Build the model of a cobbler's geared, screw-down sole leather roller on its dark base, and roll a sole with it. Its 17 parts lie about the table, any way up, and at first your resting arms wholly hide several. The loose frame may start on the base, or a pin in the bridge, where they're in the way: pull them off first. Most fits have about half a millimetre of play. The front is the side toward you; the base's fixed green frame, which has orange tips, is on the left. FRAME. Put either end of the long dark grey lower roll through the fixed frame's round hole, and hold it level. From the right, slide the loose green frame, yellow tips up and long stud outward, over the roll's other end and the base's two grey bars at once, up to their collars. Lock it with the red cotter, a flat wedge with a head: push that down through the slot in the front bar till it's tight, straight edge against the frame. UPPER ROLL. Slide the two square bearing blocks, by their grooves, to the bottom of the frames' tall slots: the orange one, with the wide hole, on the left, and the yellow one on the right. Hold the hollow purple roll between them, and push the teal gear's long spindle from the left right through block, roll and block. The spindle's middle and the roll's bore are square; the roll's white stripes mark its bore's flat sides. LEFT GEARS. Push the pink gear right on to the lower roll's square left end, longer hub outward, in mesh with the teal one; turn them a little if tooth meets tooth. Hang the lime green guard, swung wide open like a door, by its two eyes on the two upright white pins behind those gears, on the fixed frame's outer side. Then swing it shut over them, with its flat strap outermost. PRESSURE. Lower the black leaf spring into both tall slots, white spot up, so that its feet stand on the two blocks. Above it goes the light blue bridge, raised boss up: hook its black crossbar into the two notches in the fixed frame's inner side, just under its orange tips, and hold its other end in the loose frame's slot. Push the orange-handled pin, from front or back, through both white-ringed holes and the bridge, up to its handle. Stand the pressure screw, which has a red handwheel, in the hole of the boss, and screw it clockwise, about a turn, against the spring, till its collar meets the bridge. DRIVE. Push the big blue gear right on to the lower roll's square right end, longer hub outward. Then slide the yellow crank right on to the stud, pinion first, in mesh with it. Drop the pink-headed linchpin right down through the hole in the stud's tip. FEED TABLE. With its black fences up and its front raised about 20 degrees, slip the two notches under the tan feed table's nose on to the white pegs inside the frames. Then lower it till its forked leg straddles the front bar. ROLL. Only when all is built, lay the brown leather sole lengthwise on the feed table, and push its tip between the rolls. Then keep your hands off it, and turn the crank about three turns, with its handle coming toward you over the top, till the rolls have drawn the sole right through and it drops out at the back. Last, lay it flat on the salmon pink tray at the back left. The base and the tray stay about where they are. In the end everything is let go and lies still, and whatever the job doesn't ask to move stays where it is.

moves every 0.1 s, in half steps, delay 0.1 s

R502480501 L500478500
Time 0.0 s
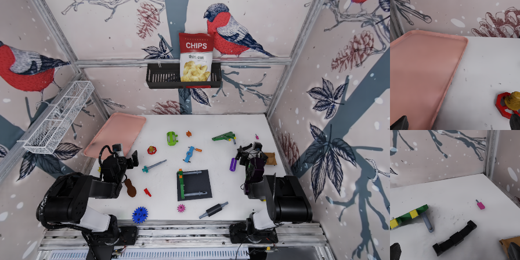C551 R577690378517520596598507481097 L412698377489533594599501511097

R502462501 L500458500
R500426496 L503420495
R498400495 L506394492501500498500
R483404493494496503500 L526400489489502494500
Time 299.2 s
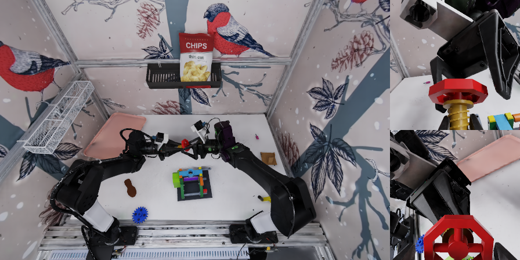C551 R491659359406531516530548583070 L491662358599502510509518402020

R494490515501506503500
R499490515503506504500
R501492514501506503500
R502492513502506501500
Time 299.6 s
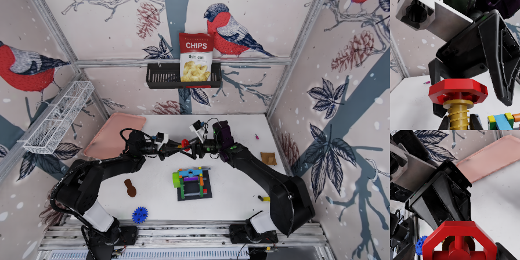C551 R490659359406531516530547583070 L491661358599502510509518402020

R503492511502506501500
R502494510502506501500
R503494508
R502496505
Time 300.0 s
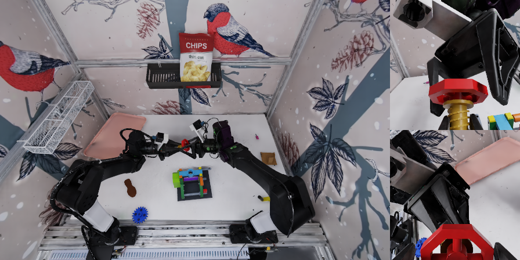C551 R490658360406530518531547583070 L491661358599502510509518402020

R501498503
hold
hold
hold
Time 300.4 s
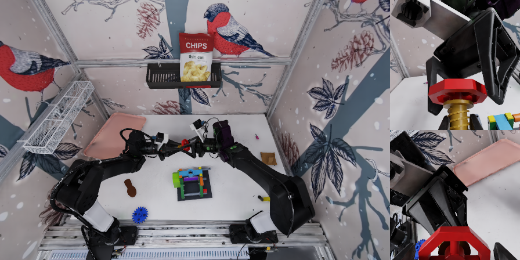C551 R490658361407530519532547582070 L491661358599502510509518402020

R501498498500500500460
R501498498500500500460
R501498498500498500460
R501498498500498500460
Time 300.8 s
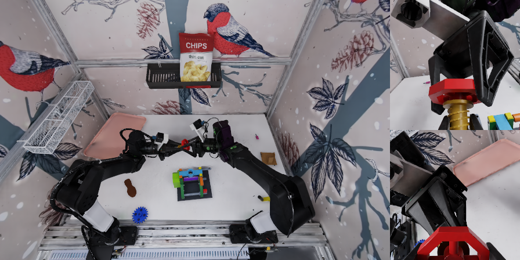C551 R490658361407530519532547582054 L491661358600502510509518402020

R501498498500498500460
hold
hold
hold
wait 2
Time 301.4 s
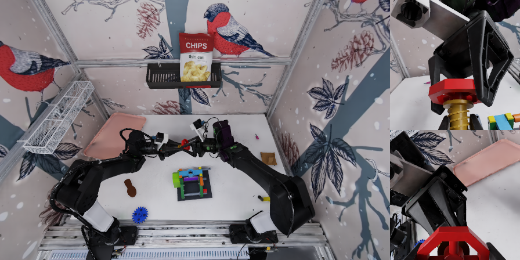C551 R490658361407530519532547582054 L491661358599502510509518402020

hold
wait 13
L500500500500500500514
L500500500500500500512
L500500500500500500510
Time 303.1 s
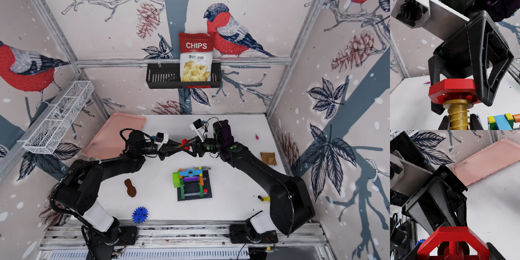C551 R490658360406530518531547583054 L491661358600502510509518402026

R501502507
R502504510501506498490 L477500501
R503502508501506498490 L453502500
R503504508501506498490 L433510490495500504500
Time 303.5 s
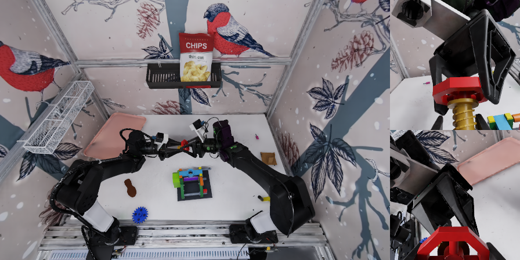C551 R490657359406529516529548583054 L490662358600502509509518402031

R503502508 L423514479493500505500
R503502495500506491490 L445544458484502509500
R507502483500506482490 L475582437475508514500
R516498457500506466490 L492610435469510515500
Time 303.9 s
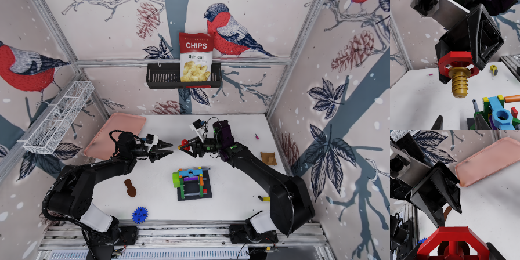C551 R490658360407531518532548582054 L480665356599506512511514402031

R525492432504502454490 L495616441473508513500
R537504418506498438490 L496594452481506510500
R547530416503494425490 L496580460485506508500
R546566434500488410490 L500546475491506504500
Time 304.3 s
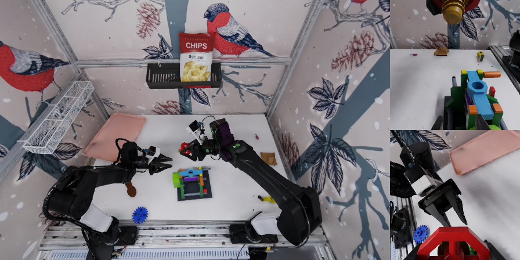C551 R491653351414547519540538584054 L478681348599514509509501400031

R545590449499482400490 L499526484495504502500
R539604469501474396490 L501512489
R538610479501468394490 L501510489
R542600481501466403490 L500510491
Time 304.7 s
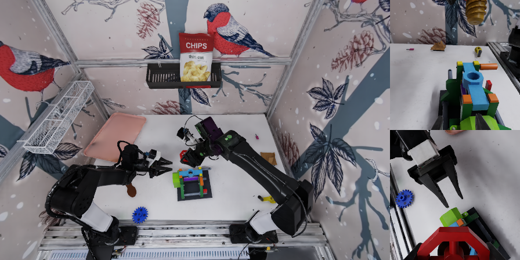C551 R492661345439578514542517589054 L478684346598515508508500400031

R543586482503464413490 L502510492
R544580480503474438490 L502508492
R541578483501482460490 L501506494
R534558486500492475490 L500500496
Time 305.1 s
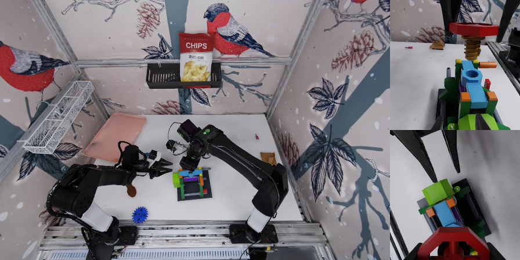C551 R493673344468594508531502595054 L478686346598516507508498400031

R526540489499494484490
R513518493500496491490
R511516492499496493490
R512516490498498495490
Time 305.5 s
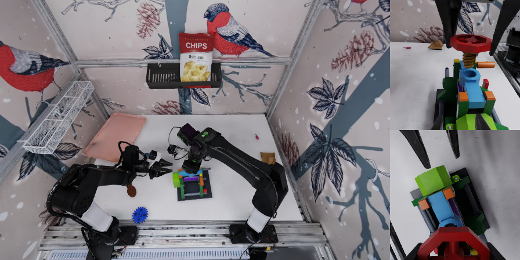C551 R496677344474596508529500596054 L478686345599516506507498400031

R510516489498498495490
R509512491
R506502494
R503498495
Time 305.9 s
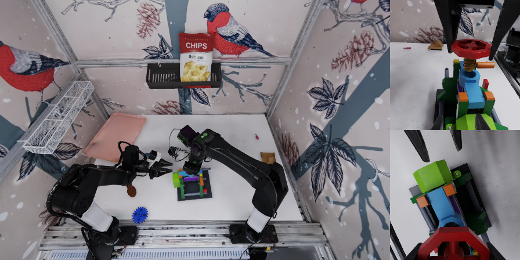C551 R497680343476597507529500596054 L478686345599515506507498400031

R502498496
R502496496
R501496498
hold
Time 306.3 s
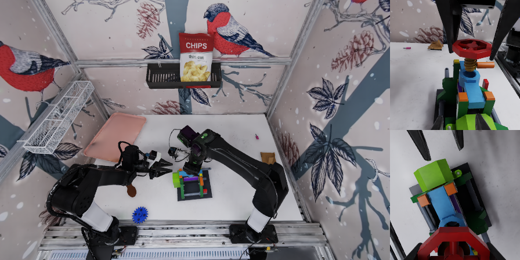C551 R497680343476597507528500596054 L478686345599515506507498400031

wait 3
R498504499
R496508498
R498508499
R498506499
R496502503
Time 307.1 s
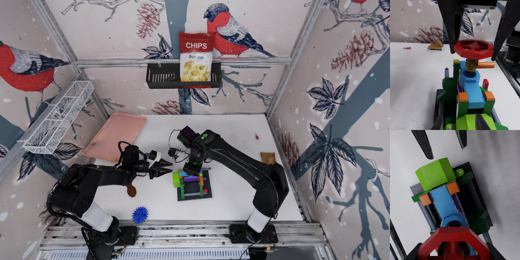C551 R497680342476597507528500596054 L478686345599515506507498400031

R496500503
R496500503
R496500503
R496500503
R498500504
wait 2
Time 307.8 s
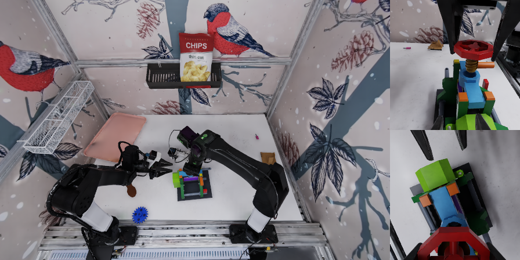C551 R497680342476597507528500596054 L478686345599515506507498400031

hold
R499504502
R499506502
R500508500
R502510501
R502512501
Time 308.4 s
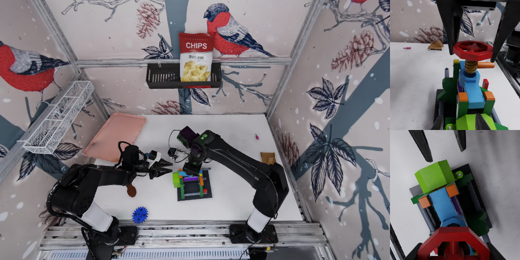C551 R497680342476597507528500596054 L478686345599515506507498400031

R502510501
R499510502
R499510502
R499512502
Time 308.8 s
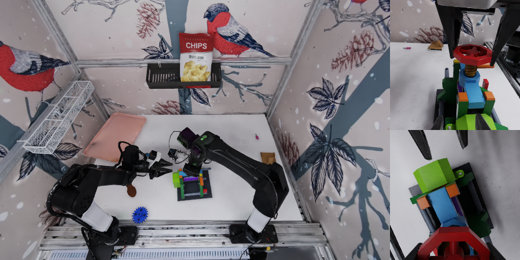C551 R497682342476597507528500596054 L478686345599515506507498400031

R500516500503502504490
R502518501
R502518501
R500512500
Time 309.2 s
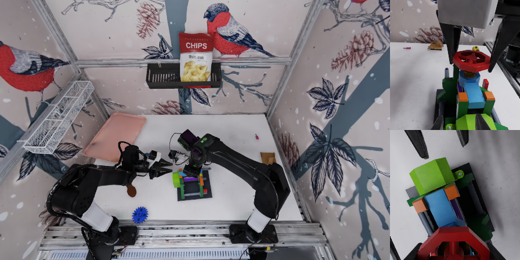C551 R497685342475596508528499596054 L478686345599515506507498400031

R500512500
R500512500
R500512500
R501512498
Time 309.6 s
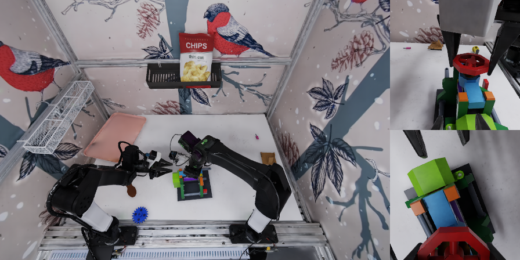C551 R497686342474596509528498596054 L478686345599515506507498400031

R501512498
R500500500500500500490
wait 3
R499502502497544501490
R501502503496586500490
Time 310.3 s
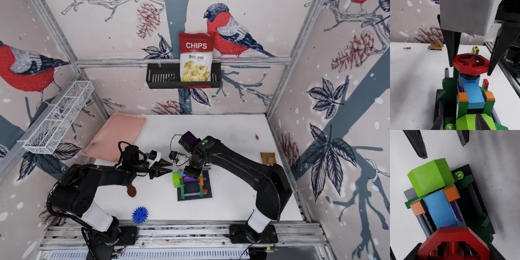C551 R497686343474596510530498596054 L478686345599515506507498400031

R501502503495622502490
R503504504495642504490
R504504505495652504490
R504506505495658504490
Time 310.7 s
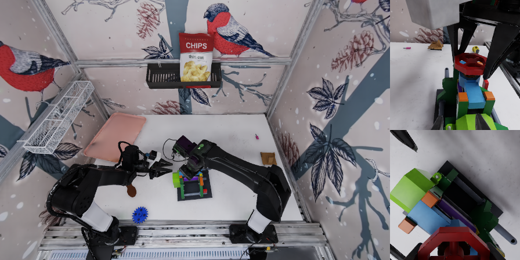C551 R497686343483596522573498568054 L478686345599515506507498400031

R506506506495660504490
R507506504495662504490
R508506502497662505490
R507506499498662504490
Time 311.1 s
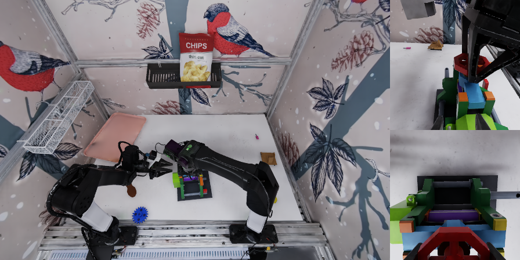C551 R499686344501597526600499501054 L478686345599515506507498400031

R507506499499662502490
R508506497500662500490
R508506497503618499490
R505504498504574500490
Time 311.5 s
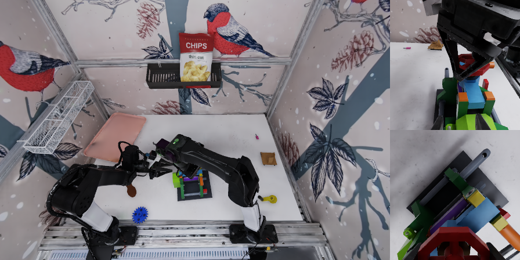C551 R500686343518597518574498433054 L478686345599515506507498400031

R505504498502540501490
R502504501500522500490
R501504503498512499490
R501504503497506496490
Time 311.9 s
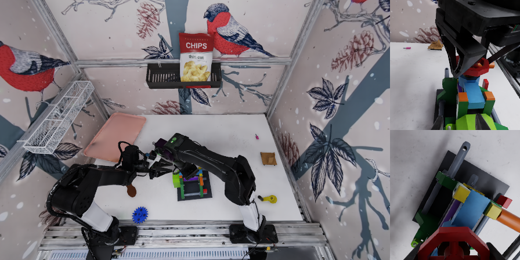C551 R500686342520597516558501418054 L478686345599515506507498400031

R499504502
R500504500
R500504500
hold
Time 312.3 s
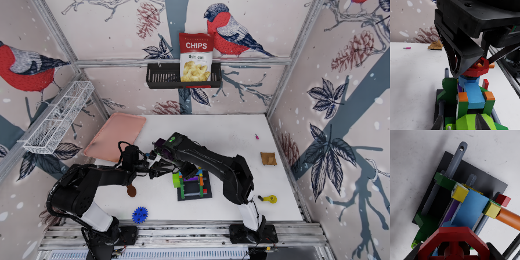C551 R500686342522596515556500417054 L478686345599515506507498400031

hold
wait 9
R500502500500500500523
R500502500500500500523
R500502500500500500521
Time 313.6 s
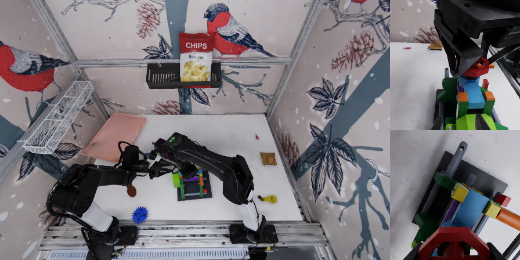C551 R500687343522597515556500417065 L478686345599515506507498400031

R507498499
R510494498
R510494498
R510494498
R510494498
R508494497
R508494497491462495500
R508492497481422492500
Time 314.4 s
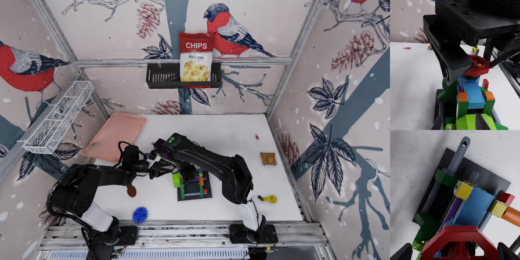C551 R499688343521597514557499418075 L478686345599515506507498400031

R505492498472390492500
R500486500469374495500
R496486500469366499500
R492488498468362501500
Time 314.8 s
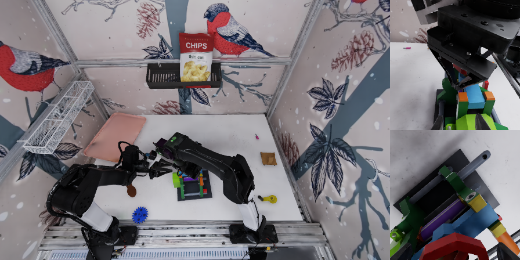C551 R501688343522597511588486454075 L478686345599515506507498400031

R489488499470358502500
R486492497469356504500
R485494499472354506500
R484490501473356508500
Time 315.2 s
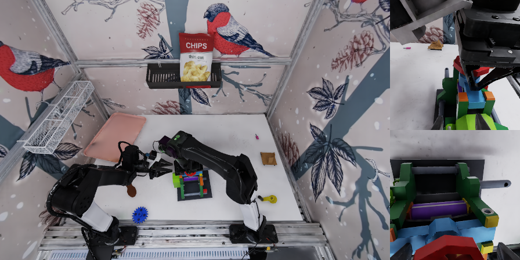C551 R501688343518598507596481520075 L478686345599515506507498400031

R484490501477354510500
R481488501478354511500
R479490500479354514500
R479488500483354516500
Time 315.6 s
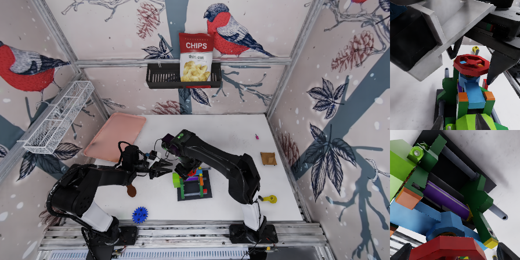C551 R500688343515599503561489579075 L478686345599515506507498400031

R479488500483352518500
R479486500485352519500
R477486501487352520500
R478488499489352521500
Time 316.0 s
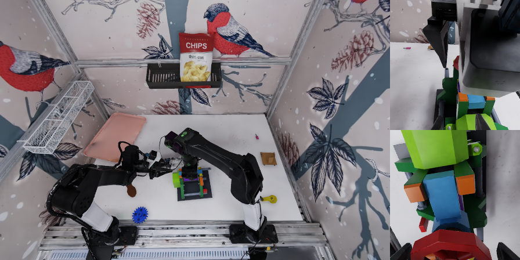C551 R500688342510599501496499600075 L478686345599515506507498400031

R479490498492392519494
R479488498496432516494
R479488498497464514500
R479488498499482515500
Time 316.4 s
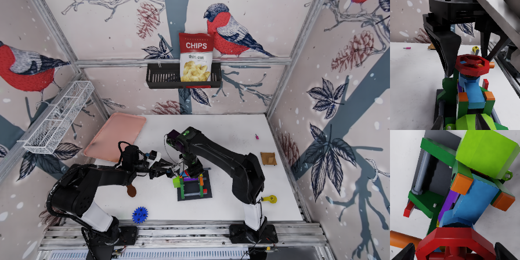C551 R500687342507600500449504586070 L478686345599515506507498400031

R480488499500490513500
R480488499500496513500
R485490499499498511494
R489492499500500509494
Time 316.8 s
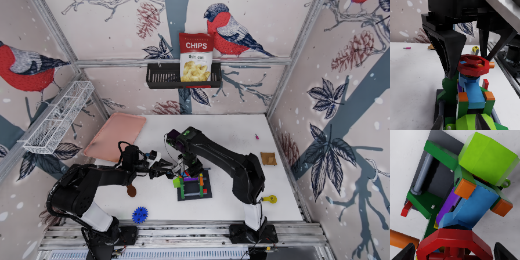C551 R498687341504600500443502582069 L478686345599515506507498400031

R493494501
R497496501
hold
hold
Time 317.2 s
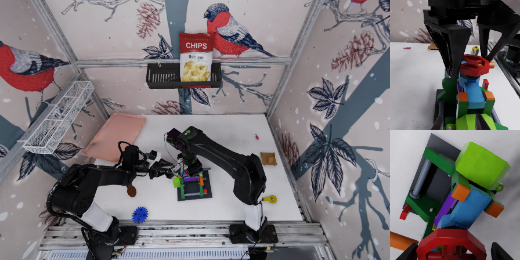C551 R497686341500600500443500582065 L478686345599515506507498400031

R502502501499502497460
R502502501499502497460
R502502501499502497460
R502502501499502497460
